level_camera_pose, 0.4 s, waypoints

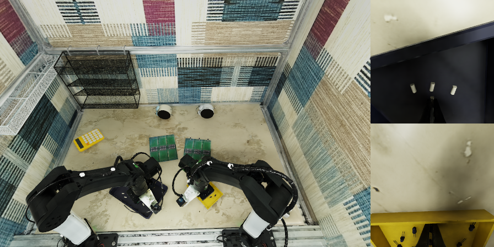R 59 868 312, 1 100 0, -61 0 79, 3. L -187 868 298, 0 100 0, -72 0 -69, 3. Camera 884, 0 77 63, 100 1 0
R515717328501600500439500579003 L453717325500600500428500431003

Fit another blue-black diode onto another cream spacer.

R515707328479597493446495584000 L453707325521597490435506425000
